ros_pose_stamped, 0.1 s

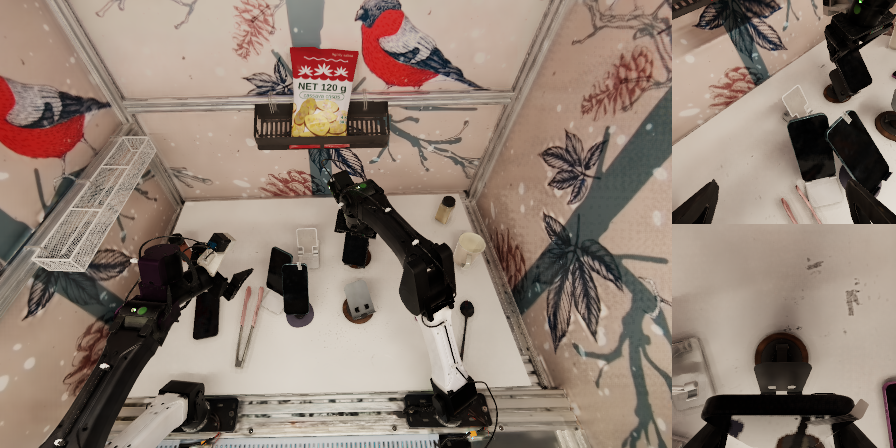R 452 -110 161, 35 -10 -93, -25 -97 1, 71. L 292 203 262, 75 -49 -45, -62 -75 -21, 92. Camera -120 -48 902, 63 0 -78, -2 -100 -2
right_pose: {position: {x: 0.4520, y: -0.1101, z: 0.1606}, orientation: {x: 0.975, y: -0.122, z: 0.182, w: 0.028}}
right_gripper: {position: 0.0714}
left_pose: {position: {x: 0.2918, y: 0.2029, z: 0.2625}, orientation: {x: 0.781, y: -0.339, z: 0.517, w: 0.090}}
left_gripper: {position: 0.0915}

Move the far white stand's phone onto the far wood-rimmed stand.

right_pose: {position: {x: 0.4454, y: -0.1132, z: 0.1765}, orientation: {x: 0.974, y: -0.128, z: 0.185, w: 0.016}}
right_gripper: {position: 0.0552}
left_pose: {position: {x: 0.2944, y: 0.1935, z: 0.2910}, orientation: {x: 0.746, y: -0.360, z: 0.553, w: 0.091}}
left_gripper: {position: 0.0920}
